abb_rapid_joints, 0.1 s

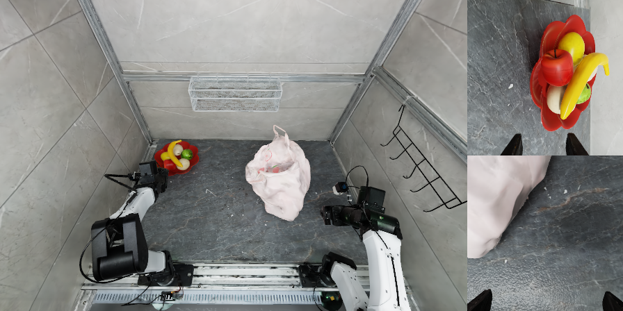R joints -21 44 42 -59 -12 -22, 195 -344 166, 52 2 -85, 6 -100 1, 92. L joints 12 80 43 -6 2 -74, 383 383 135, 72 12 -68, 69 -12 71, 35. Camera -116 54 872, 65 0 -76, 0 -100 1
T_ROB_R: MoveAbsJ [-21.1,43.8,42.3,-58.7,-12.0,-21.7], vmax, fine, tool0;
T_ROB_R: g_MoveTo 92.2;
T_ROB_L: MoveAbsJ [12.4,80.3,43.4,-6.4,2.0,-74.0], vmax, fine, tool0;
T_ROB_L: g_MoveTo 34.5;

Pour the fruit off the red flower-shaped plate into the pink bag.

T_ROB_R: MoveAbsJ [-24.3,44.0,40.8,-52.8,-15.5,-23.5], vmax, fine, tool0;
T_ROB_R: g_MoveTo 92.6;
T_ROB_L: MoveAbsJ [12.4,80.3,43.5,-6.4,2.0,-74.0], vmax, fine, tool0;
T_ROB_L: g_MoveTo 34.0;
